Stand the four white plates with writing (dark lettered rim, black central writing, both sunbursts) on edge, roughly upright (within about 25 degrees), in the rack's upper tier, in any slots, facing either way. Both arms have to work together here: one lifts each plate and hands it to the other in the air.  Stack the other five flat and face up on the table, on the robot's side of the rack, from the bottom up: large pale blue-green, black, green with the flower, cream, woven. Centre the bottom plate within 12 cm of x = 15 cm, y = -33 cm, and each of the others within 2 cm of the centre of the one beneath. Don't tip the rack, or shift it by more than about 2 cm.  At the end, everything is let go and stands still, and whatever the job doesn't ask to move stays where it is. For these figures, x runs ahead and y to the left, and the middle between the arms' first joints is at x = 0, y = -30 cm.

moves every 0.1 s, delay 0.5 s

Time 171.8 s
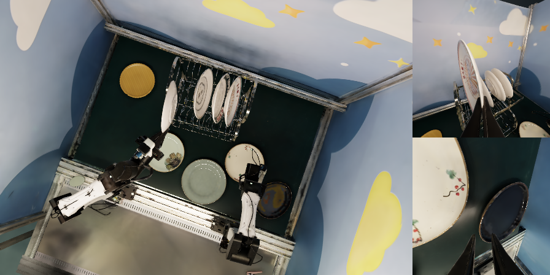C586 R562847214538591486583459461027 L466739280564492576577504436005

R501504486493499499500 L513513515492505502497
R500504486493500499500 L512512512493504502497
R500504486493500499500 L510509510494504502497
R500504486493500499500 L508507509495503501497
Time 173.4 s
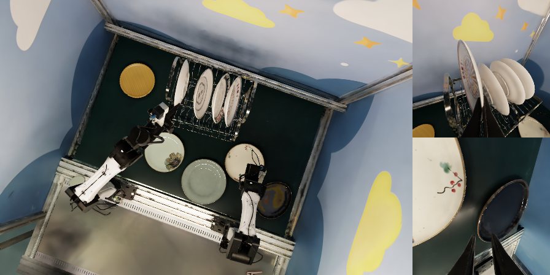C586 R562848212539590482583457464027 L473752301567513573574494433005

R500499497 L503498501
R500499497 L502499500
R500499497 L503499500
L503499500
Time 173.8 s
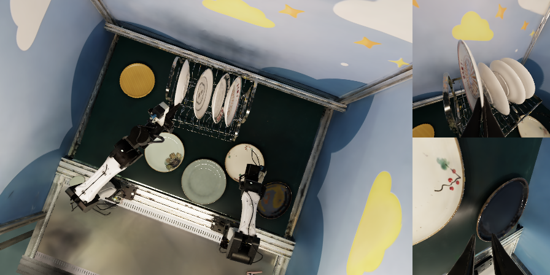C586 R562848212539590482583457464027 L474752301567513573574494433005

L503499500
L503499500
L503499500
L502499500
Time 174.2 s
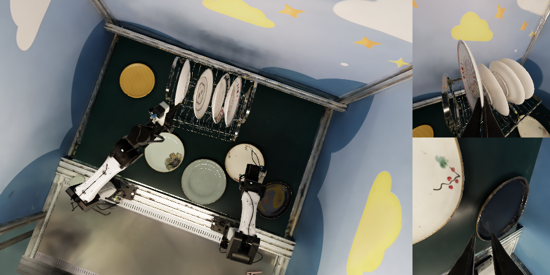C586 R562848211539590481583457464027 L474751301568513572573494432005

hold
hold
hold
hold
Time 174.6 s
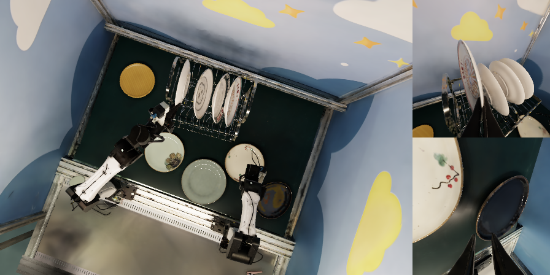C586 R562848211539590481583457464027 L474751301568513572573494432005

hold
hold
R498505498 L500506502499499500497
R496511496500500501500 L499511503
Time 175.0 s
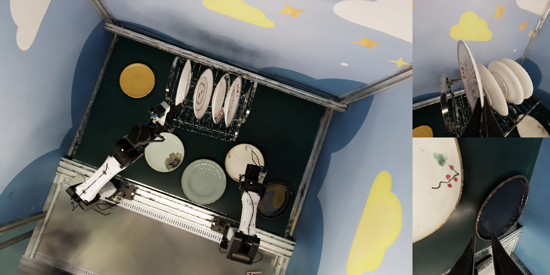C586 R562848211539590481583457464027 L475751301569513572573494432005

R496518494500501502500 L499521504498499500497
R496522497501501503500 L498530505497499501497
R500523500502501503500 L498536505496500501497
R503524502503500503500 L498532503497500500497
R504522504503500502500 L499522500499500499497
R503519506503499502500 L500515498500500499497
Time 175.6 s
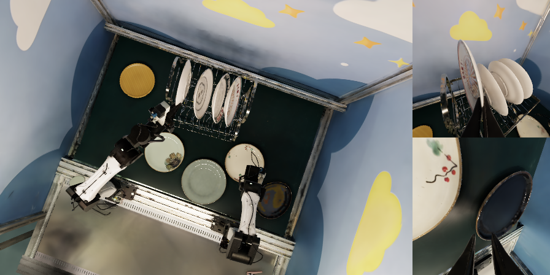C586 R561851208538590478583456465027 L475752302568513572573494432005

R501513508503499502500 L501511497501500500497
R500509508503499502500 L501512497501500501497
R499506507 L503515496501500504497
R498506505 L504518496502500507497
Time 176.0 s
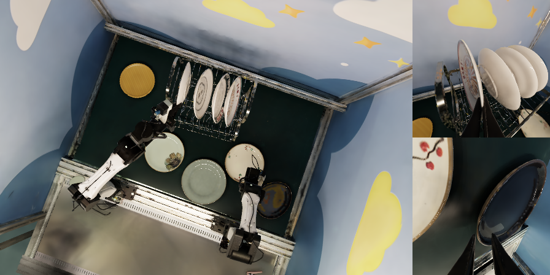C586 R562857205538590477583456464027 L474765304567521571574493433005

R497506504501500503473 L504518496502500508497
R497506504500500503473 L505520497501500509497
R498505503500500502490 L504520498500500508497
R498505503500500502495 L502519499500499506497
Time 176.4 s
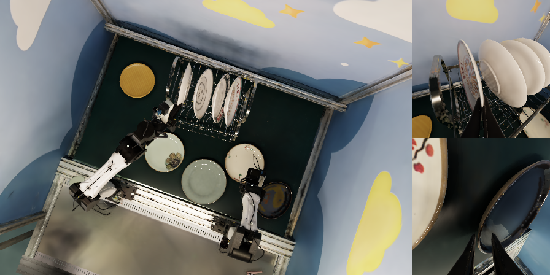C586 R563858206538590479583457464027 L474768304567522571574493433005

R498504503500500502495 L500515499500499505523
R498504503500500502495 L500511498500499504523
R498504503 L500513497499500504516
R498504503 L499517497498499505500
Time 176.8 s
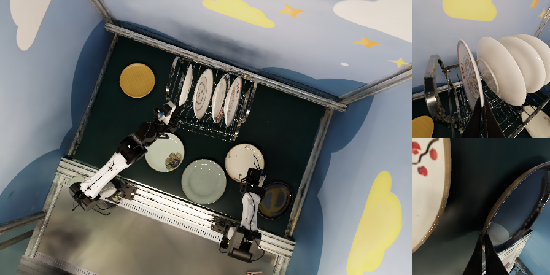C586 R563859206537591480583458464005 L476769303567524571573497432005

R498504503 L498519497497499505500
R498504503 L498519497497499505500
R498497503 L498521497496499506500
R498490504501500500496 L498521497496499506500
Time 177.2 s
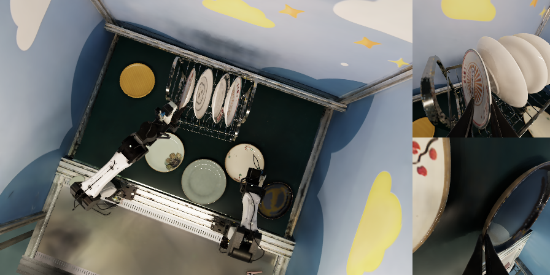C586 R563859206537591480583458464005 L476768303567522571573499432026

R498475504500500499496 L495520495496499506500
R498461503499500497495 L492519492496499506500
R501463503500500496496 L492520492496499506500
R504456501500500492496 L486517485496499506500
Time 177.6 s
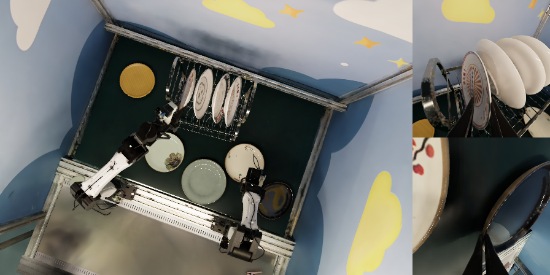C586 R563859206538590479583457464005 L476767303567521571573499432026

R505455498498501491495 L481517479496499506500
R505457497498501491496 L481520480495499507500
R507463497498500491496 L480521479494499508500
R508470495498500490496 L483526481493499509500
